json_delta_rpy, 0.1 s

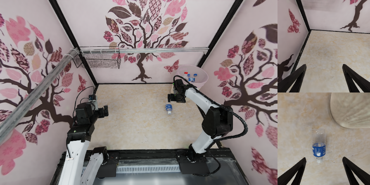R 392 -260 137, 27 -5 -96, -11 -99 2, 88. L 269 325 260, 84 7 -54, 8 -100 -1, 89. Camera -55 59 799, 64 -1 -77, -2 -100 0

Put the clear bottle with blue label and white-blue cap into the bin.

{"right": {"position": {"x": 1.6, "y": 2.8, "z": -8.6}, "rotation": {"roll": 0.0, "pitch": 1.5, "yaw": 0.3}, "grip": 1.00}, "left": {"grip": 1.00}}
